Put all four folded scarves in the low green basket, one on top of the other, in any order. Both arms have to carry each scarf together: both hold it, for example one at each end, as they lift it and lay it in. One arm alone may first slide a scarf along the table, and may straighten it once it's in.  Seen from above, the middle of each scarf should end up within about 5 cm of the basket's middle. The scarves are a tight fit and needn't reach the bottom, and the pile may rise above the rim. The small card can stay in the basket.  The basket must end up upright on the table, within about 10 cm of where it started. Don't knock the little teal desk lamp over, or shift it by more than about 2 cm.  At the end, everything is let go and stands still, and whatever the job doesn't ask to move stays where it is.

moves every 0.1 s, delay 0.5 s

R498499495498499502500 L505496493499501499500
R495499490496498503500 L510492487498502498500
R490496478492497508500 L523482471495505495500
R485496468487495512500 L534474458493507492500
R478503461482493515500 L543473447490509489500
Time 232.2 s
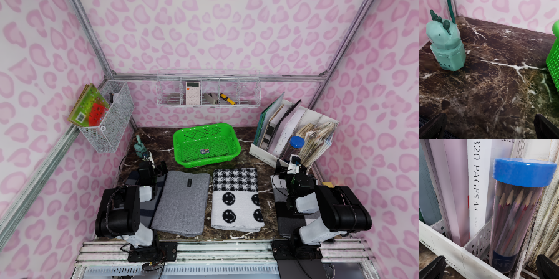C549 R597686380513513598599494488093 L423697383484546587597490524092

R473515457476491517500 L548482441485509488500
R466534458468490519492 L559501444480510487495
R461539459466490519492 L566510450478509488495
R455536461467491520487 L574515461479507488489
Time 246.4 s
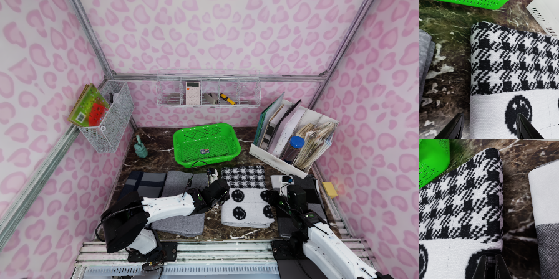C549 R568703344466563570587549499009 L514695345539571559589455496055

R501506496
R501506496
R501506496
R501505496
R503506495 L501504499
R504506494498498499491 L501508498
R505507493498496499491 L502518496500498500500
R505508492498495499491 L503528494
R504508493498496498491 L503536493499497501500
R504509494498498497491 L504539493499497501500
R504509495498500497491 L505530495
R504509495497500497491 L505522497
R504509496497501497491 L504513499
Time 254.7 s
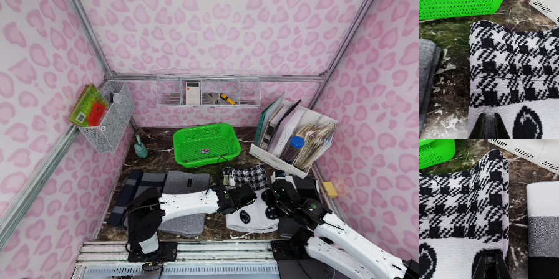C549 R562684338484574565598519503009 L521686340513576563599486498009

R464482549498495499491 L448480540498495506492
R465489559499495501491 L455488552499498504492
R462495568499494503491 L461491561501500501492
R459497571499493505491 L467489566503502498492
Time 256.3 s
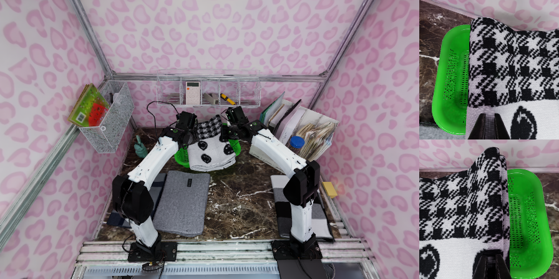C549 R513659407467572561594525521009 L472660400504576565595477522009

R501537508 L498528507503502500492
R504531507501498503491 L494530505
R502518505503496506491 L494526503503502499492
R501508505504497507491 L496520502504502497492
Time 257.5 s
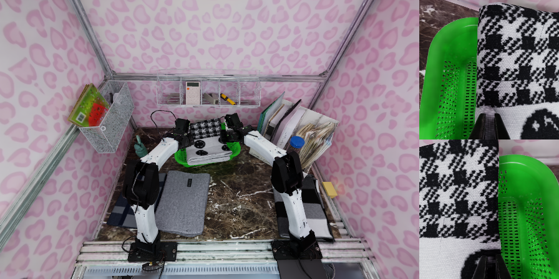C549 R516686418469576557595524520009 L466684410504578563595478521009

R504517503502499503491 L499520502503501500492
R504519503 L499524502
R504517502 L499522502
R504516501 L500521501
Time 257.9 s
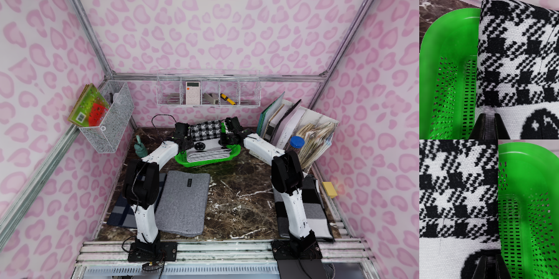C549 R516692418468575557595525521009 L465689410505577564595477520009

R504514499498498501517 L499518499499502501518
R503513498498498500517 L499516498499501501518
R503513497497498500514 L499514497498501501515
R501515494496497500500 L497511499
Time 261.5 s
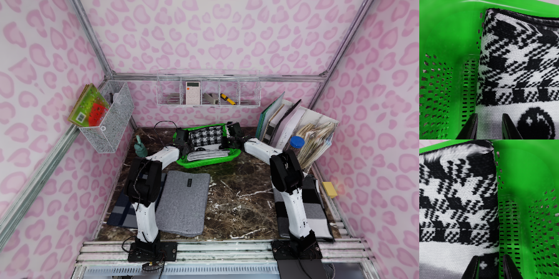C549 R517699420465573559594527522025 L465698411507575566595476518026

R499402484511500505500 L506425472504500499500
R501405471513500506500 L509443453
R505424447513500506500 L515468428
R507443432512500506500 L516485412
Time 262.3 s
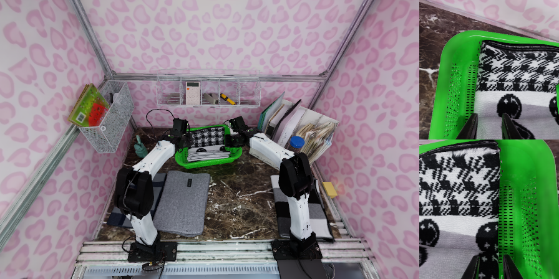C549 R523685406470581550595524520025 L467674402507574567595476517026

R453476454518517518512 L478513444499502505516
R439487458517523521510 L469521453498505507512
R430492462517528524514 L468525462497507508518
R427495465517532527509 L470525466498510508512
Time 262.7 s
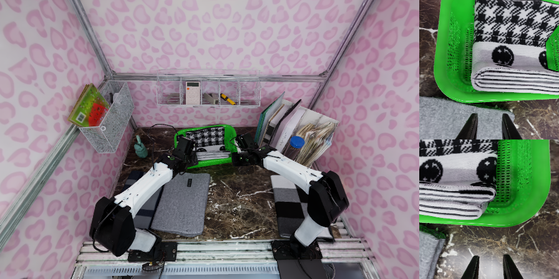C549 R530684371472584547596520521027 L475672368510575565596477512029

R432499470516533527513 L481524475498509506507
R437500473514532528509 L491523480499508504500
R450495486513527528505 L500522488499506502500
R461494494512522527500 L504520492501504500500
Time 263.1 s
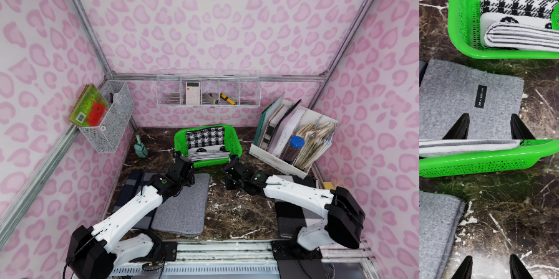C549 R515689347473579554596522517043 L468679352508577563598482509049

R475491503510516524500 L506511497502503498500
R479488507509511520500 L507504500504503497500
R481483507507508518500 L506497503504502496500
R481480506506505515500 L506495502504502497500
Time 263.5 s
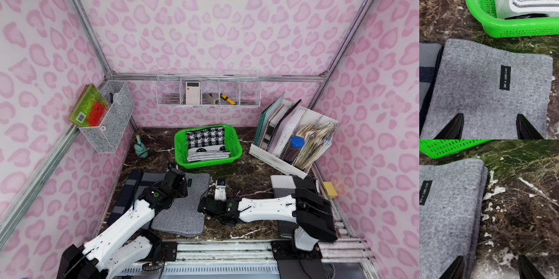C549 R500701333480574564597525502055 L462687345506580560599489505055

R481479505506504514500 L505493502503502497500
R482479505506503513500 L505494501503502497500
R482479505506503512500 L504494500502502498500
R483480505505503511500 L504495500502502498500
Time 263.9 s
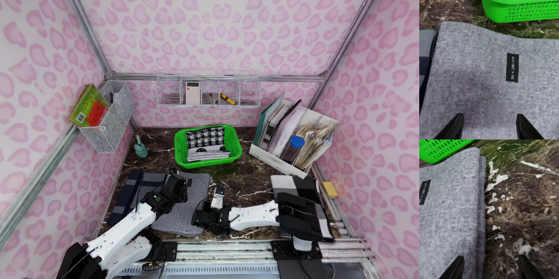C549 R497706331482568571593535491055 L462694343506581559599490503055

R484482505504502510500 L504496500
R486484504503501509500 L504497500
R489487503502501506500 L503498500
R494491501501500504500
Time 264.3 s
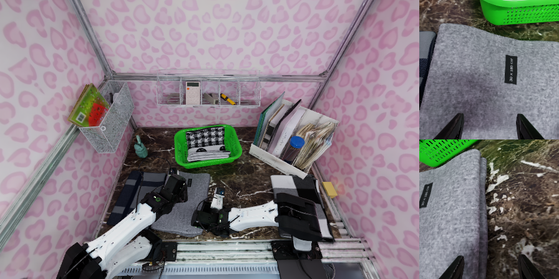C549 R496706331481567572592537490055 L462694343507580560599489503055

R497494500
hold
hold
hold
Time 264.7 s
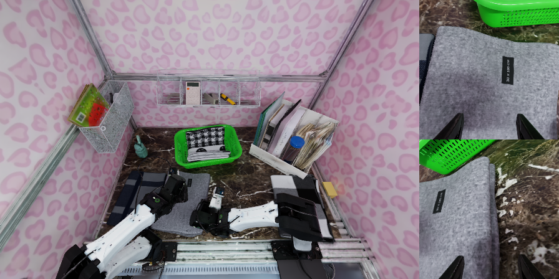C549 R493702332477563574589545489055 L463693343509579561599488502055

hold
hold
R501504499
R500508500
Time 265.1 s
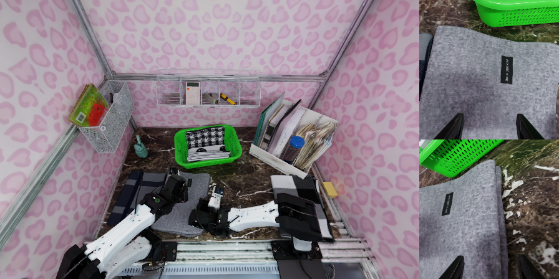C549 R492701333476562575588547489055 L463693343509579561599488501055

R500518500
R499527500
R500531499
R501532499499500497500
R502525499499500497500
R501519499
R501516499499500497460
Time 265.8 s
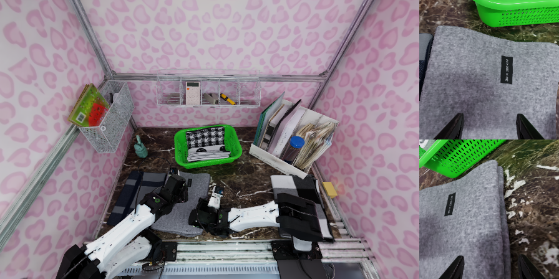C549 R491701333475561575587549490055 L463693343509579561599488501055

R503516499499500497460
R503516499499500496462
R503516499499499496483
R504518498498499496491
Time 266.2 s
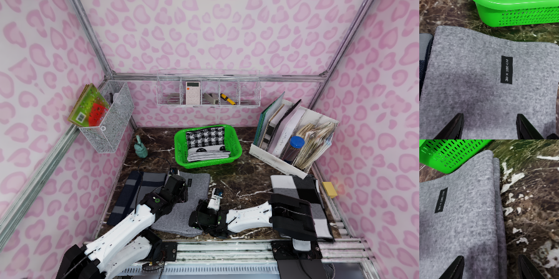C549 R491706333475561575587549490055 L463693343509579561599488501055

R504517498498499496491
R505517498498499495491
R507513497498499495491 L500502498500501498500
R510509496499499495491 L501503497500501496500
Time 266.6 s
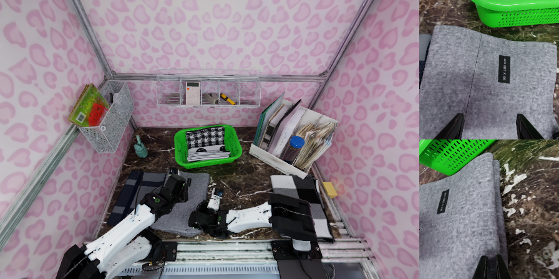C549 R490705333474560576586550490009 L463693343509579561599488501055

R523506494500499494491 L503507493499503491500
R536503492500499494491 L505515489498505488500
R553503489500498494491 L504522485496507485500
R564503488499498492492 L507523483496509483500
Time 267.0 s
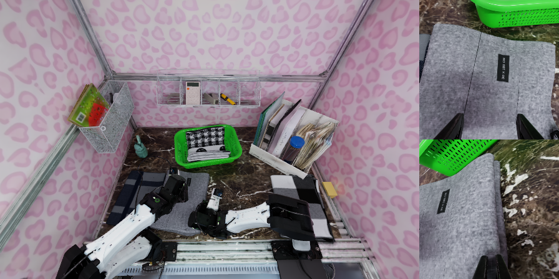C549 R490705334474558577586551490009 L463692343509579561599487501055

R565503489499499492491 L510520484497510482500
R562502490499499493492 L513518484497510482500
R549502492500499494492 L512515487497509485500
R539501493500498494492 L510513489498508488500
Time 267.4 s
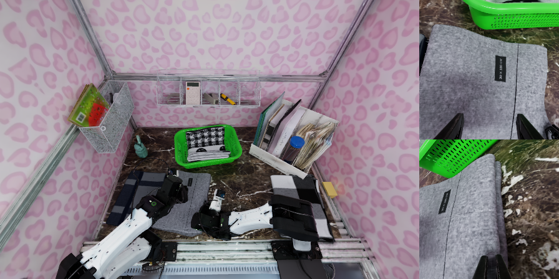C549 R494705333473557578584553490009 L464692342518576562598478498055

R523501496500498494492 L508509493498506492500
R515501497500498494492 L506508494498505495500
R510501498500499494492 L504507496499503497500
R510501498500499494492 L501507497
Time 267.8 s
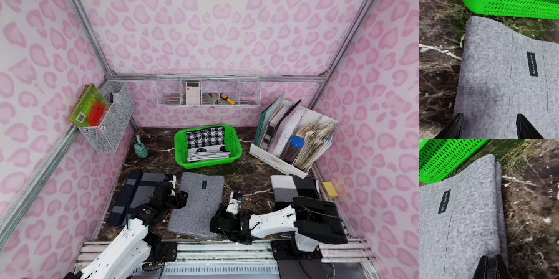C549 R514706329474558578585552490009 L465698337535572559592461493055

R510501498500499495492 L500508497
R509500498500499495492 L499509497
R509501498500499495491 L499508497
R507501499500499495491 L500504499
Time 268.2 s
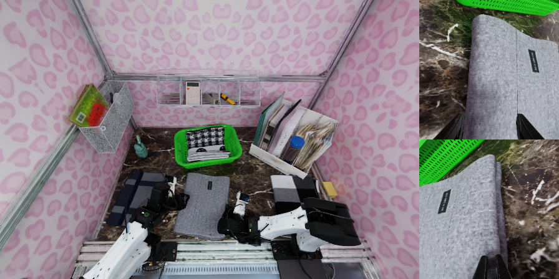C549 R517706329474558577585551490009 L467697336543570558589455489055

R505501499500499497491
R503501500
R502501500
hold
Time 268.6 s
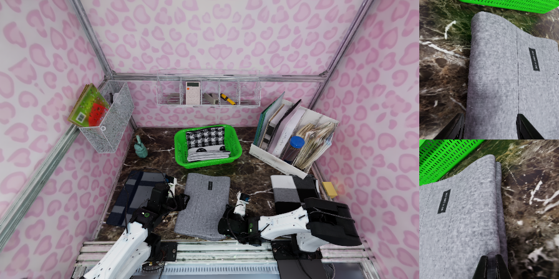C549 R519706328475558577586550491009 L467699336543570557588454489055

hold
hold
L499504500
R501502500 L499507500
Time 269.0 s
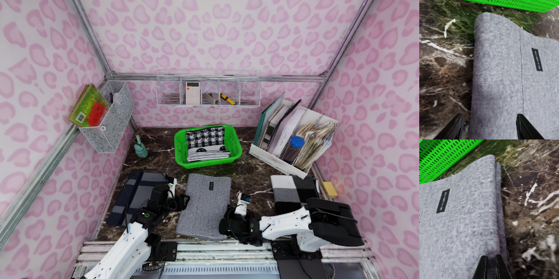C549 R520706328476559577587548491009 L468699336544570557588454489055

R500503500 L499514501500501500500
R500503500 L499519502500502500500
R500503500 L500521502
R500504500 L501519503
R500504500 L502511505503502499500
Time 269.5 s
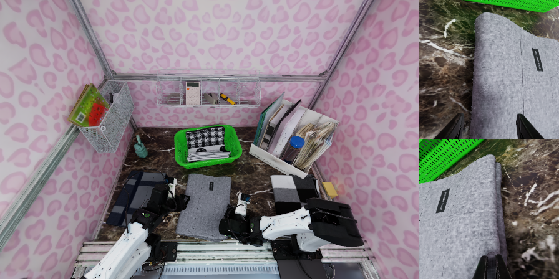C549 R520706328476559577587548491009 L467700336544570557588454489055

R500504500 L502508505502502500500
R500504499 L499507502
R499504499 L498507500
R498504498 L497507498499499502460
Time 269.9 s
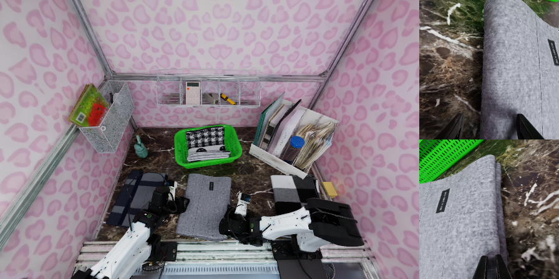C549 R520706328475559577587548491009 L467708335544571555588454489056

R498504498 L497507498498499502460
R498504498 L494510497497498503462
R498504498 L494514492494498503482
R497504497 L495516489493499503492
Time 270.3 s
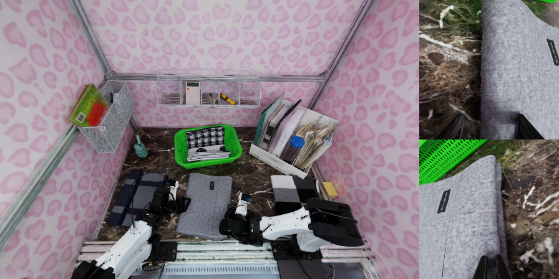C549 R520705329476557578587548491009 L468708337547569556587453485056

R497504497 L495516489493500504492
R497504497 L495515490493500504492
R497504497497499500492 L496512490495500504492
R497503497497499499492 L496508490496500504492
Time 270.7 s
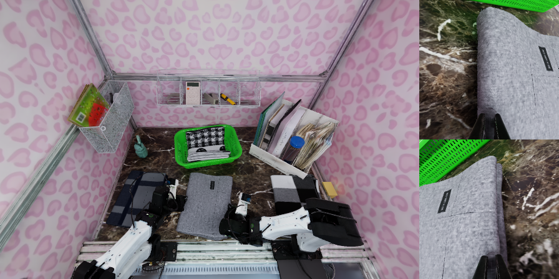C549 R520705329477557579587548491009 L469706339548565559586452483009

R495502497497499497492 L498504490498500506492
R493501498497499494492 L499500491499500508492
R492499498496499491492 L503499491499500511492
R489498498496499489492 L506497492499500513492
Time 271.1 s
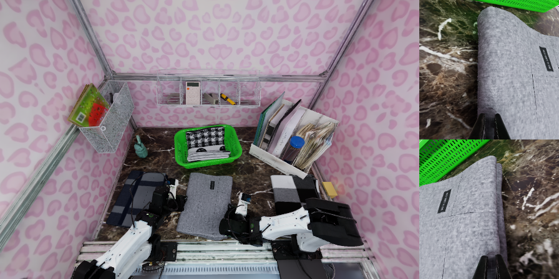C549 R520705329477557579587548491009 L469706339548565559586452484009

R488494498495499488492 L509494492498500514492
R486491497495499488492 L512491491498501513492
R485486495495500490492 L514485489498502511492
R484480494496500491492 L517480487499502510492
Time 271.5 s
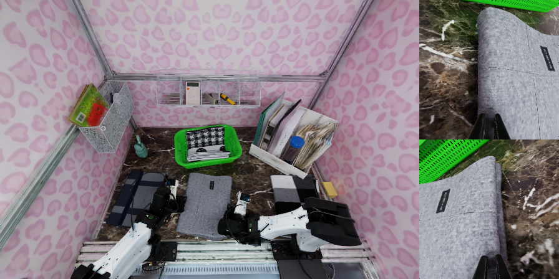C549 R520705329480559578590542491009 L468706338542567562589458484009

R485472491497500494491 L517474484499503507492
R486465489499501498491 L519466484499503503492
R488458488500502503491 L517460484499503499492
R488452488503502506492 L515457484500503497492
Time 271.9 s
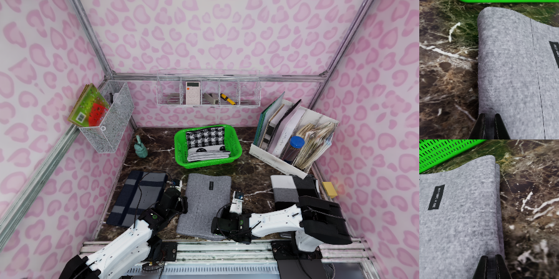C549 R519705329492564576597524491009 L469704337527573563596477486009

R490456492504502508492 L512461487500503496492
R492459495505502509492 L509467491501502495492
R493465501505503510492 L506476495501501496492
R491467504506503511492 L506480499502500495492
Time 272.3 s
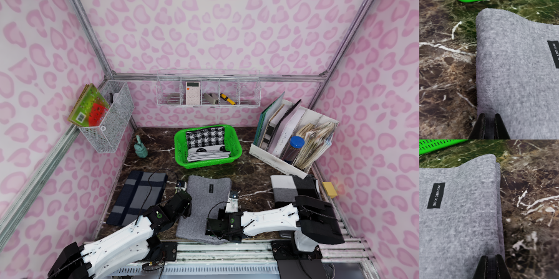C549 R518701324499570571599510491009 L471699332518577562598488486009

R491468507507503512492 L508480502503500494492
R490468509507503512492 L509479503503501494492
R490468509508503512492 L510479503504501494492
R490469509508503512492 L511478504504501493492
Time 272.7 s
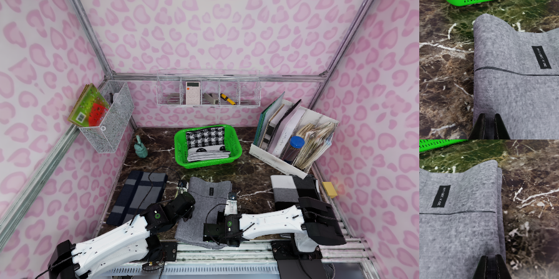C549 R517697320501572570599507492009 L472693328519578559598489484009

R491472509508503510491 L510481504504501494492
R494479509507503507492 L506488503503500495492
R497489507506502503491 L504494502501500497492
R499495505504501501491 L503497501
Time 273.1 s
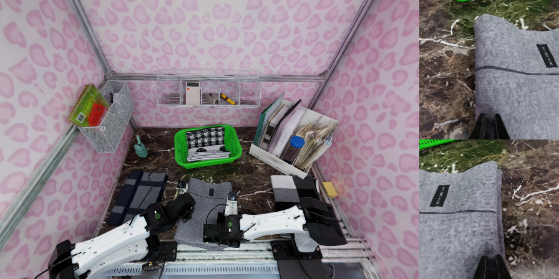C549 R517696319500572569599507492009 L472693328518579558598489485009

R500497504504500501491 L503499501
R500498503 L502500500
R499499502
hold
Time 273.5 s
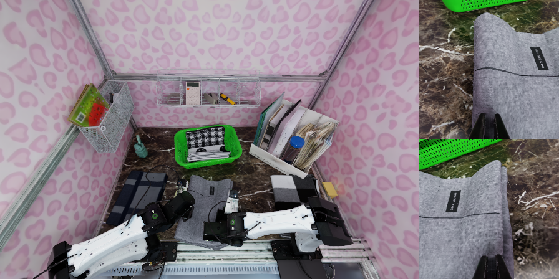C549 R515690321496570571598516490009 L474689328521577561598486484009

L500502499
L500502499
R502501500
R502501500
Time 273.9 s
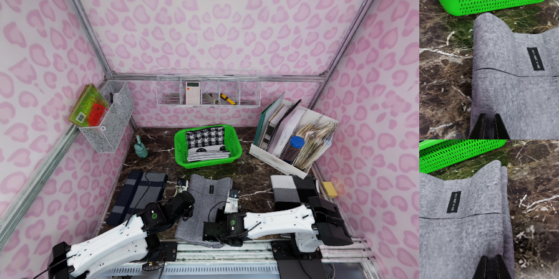C549 R515689321495568573598517491009 L474688329523575562597484484009

hold
hold
hold
R501492501 L501493500
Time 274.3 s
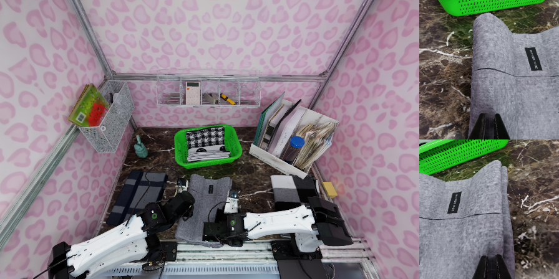C549 R514689321495567574598518491009 L474688329523575562597484484009

R502483502 L502484501
R506461505 L505462502
R508442507499499499491 L506447503500499501492
R512429513499498499491 L508437507500498501492
R517428517498496497491 L507436510499496502492
R517445531498495494491 L501452525499496503492
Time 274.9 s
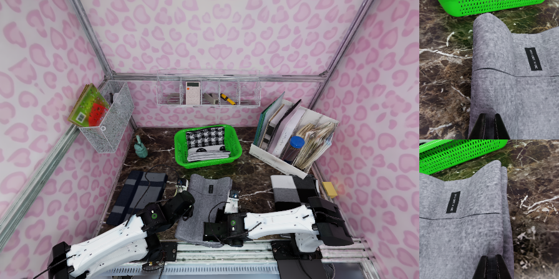C549 R515688322495567574598518491009 L475686329523575562597483484009

R512461544497495493491 L495467538498496504492
R503481559497495494491 L489488554497497505492
R493491567496494498491 L494495561497502503492
R484495574497493503491 L499500569498504500492
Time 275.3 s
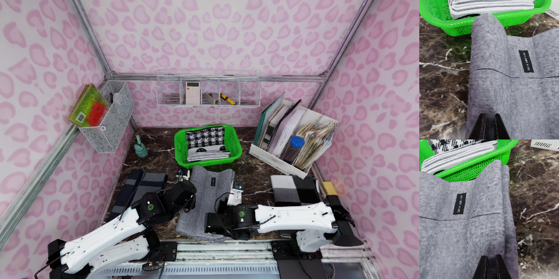C549 R516670325492566575597523490009 L479667332526574563597480483009

R476496579498493506491 L501500573500505498492
R471496583499492509491 L502496576501505496492
R469495586500492511491 L502494577502504496492
R469492587502492512491 L501493579503503496492
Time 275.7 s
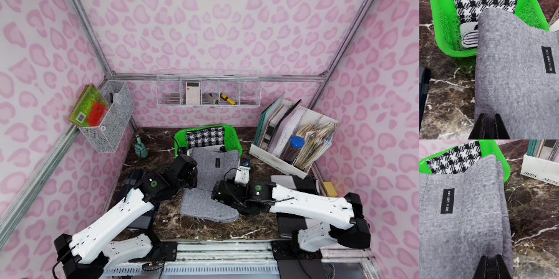C549 R523658340497566575598516490009 L478656347519575563598482492009

R468490588503492513491 L500494579504502496492
R468491583503491513492 L498496574503501496492
R469493579503491513492 L495497569503501497492
R469496568503491511492 L493500560503501498492
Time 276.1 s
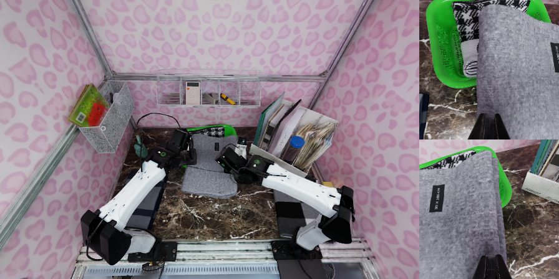C549 R524659367499569572599513489009 L477658374521578559598480492009

R469498561503492510492 L491503552
R470505548502492510491 L491511539
R473512538502492509491 L492518531
R479521525501493508491 L492526519
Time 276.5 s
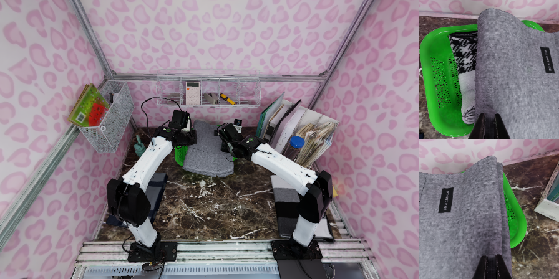C549 R522659389497569572598516489009 L477658396524576560597476491009

R481523520502493509491 L493528514
R485524516503494510491 L490528511
R490525514503494510491 L486529509
R493516514505494511491 L483524509503499500492
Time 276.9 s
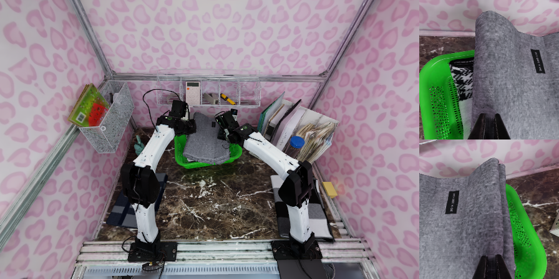C549 R518662406495569572598518490009 L475660412526575560596475490009

R493505514507493512491 L483519509504499500492
R491495513508494512491 L487512507504500500492
R492498513506494510492 L488508507505500501492
R491498513504494509527 L489502507505500501528
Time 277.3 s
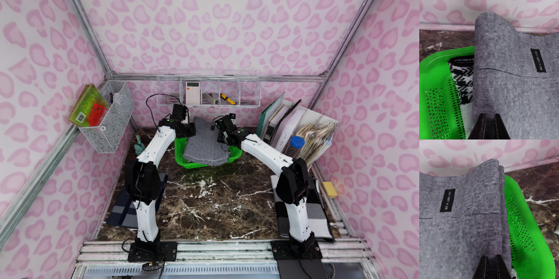C549 R519675407497572569598514490009 L473671414526577558596475490009

R491498511502494508527 L491499506504500501528
R491498509501494508521 L491497505504499501522
R482497506502493508500 L496497504504499500500
R477497503502492508500 L497497504503498500500
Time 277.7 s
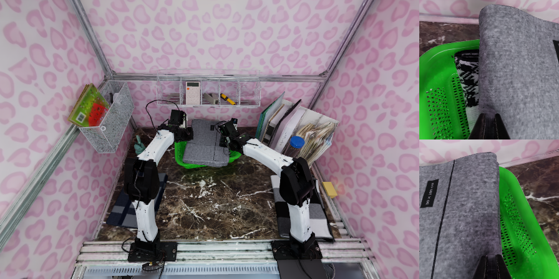C549 R521677407493569572598519491009 L470677415526577558596474491009

R476497502501491508500 L497496504503498500500
R478498501501491508500 L497495504504498500500
R480500499499492507500 L497495504503498500500
R484502499499494505500 L496495502502498500500
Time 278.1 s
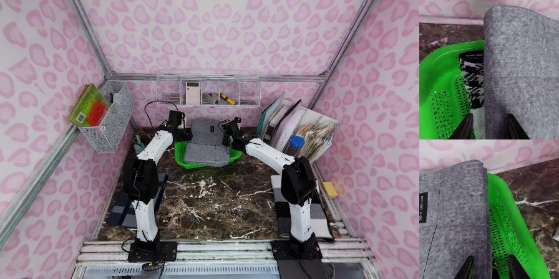C549 R525678410496569573598519488035 L469678415526577558596475489036

R489503498498496503500 L496494502
R494503499499497502500 L497494501
R498503500 L498496501
R500502501 L498498501
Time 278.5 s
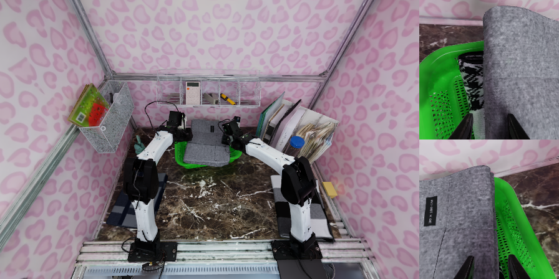C549 R522676411490566574597523492035 L469678416527576559596475489036

R502503501
R503503501
R503503500
R503503500
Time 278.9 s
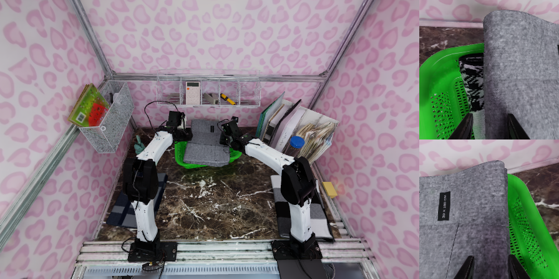C549 R519676411484566573596527497035 L469677416527575560596475489036

R502503500
R503503500
R502503500
R502503500
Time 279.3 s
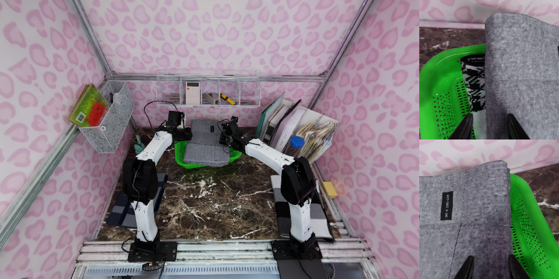C549 R518676411484566573596527497035 L468677416526575561596475490036

hold
hold
hold
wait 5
R502496500 L500497499
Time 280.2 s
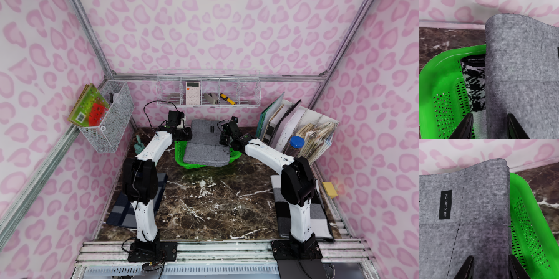C549 R519677410484567573596526497035 L468677416526575561596475490036

R504491500 L500492498
R510479496 L500480493
R516466492 L500472488
R521455477 L502467470
R524442462502500502500 L504462455
R523442439503499503500 L508468434
